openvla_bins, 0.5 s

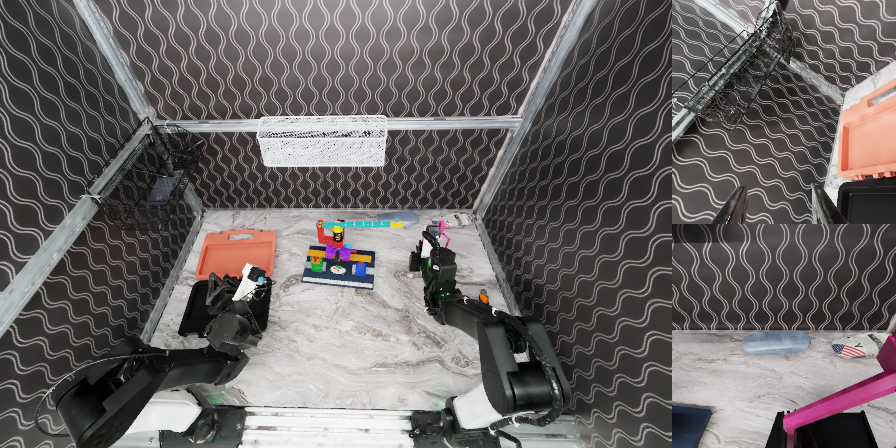R 262 61 869, 4 -55 83, 100 0 -4, 6. L -302 143 748, -57 -66 49, 45 26 86, 43. Camera 870, -3 -66 -75

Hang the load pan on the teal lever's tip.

80 118 105 136 136 136 0 128 128 128 128 128 128 118
